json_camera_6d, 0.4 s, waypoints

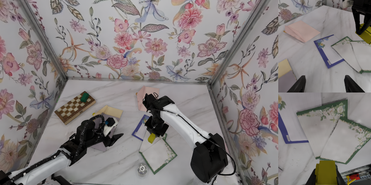R 79 216 767, -6 69 72, 83 43 -35, 27. L -111 196 765, 75 -13 65, 56 65 -51, 64. Camera 861, 1 -62 -78
{"right": {"position": [0.079, 0.216, 0.767], "rotation": [0.552, -0.579, 0.600, 0.832, 0.434, -0.346], "gripper": 0.027}, "left": {"position": [-0.111, 0.196, 0.765], "rotation": [0.362, -0.745, -0.560, 0.557, 0.654, -0.511], "gripper": 0.064}}

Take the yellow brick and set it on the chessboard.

{"right": {"position": [0.041, 0.207, 0.768], "rotation": [0.780, -0.406, 0.476, 0.619, 0.609, -0.495], "gripper": 0.015}, "left": {"position": [-0.092, 0.219, 0.753], "rotation": [0.378, -0.738, -0.559, 0.520, 0.669, -0.532], "gripper": 0.064}}
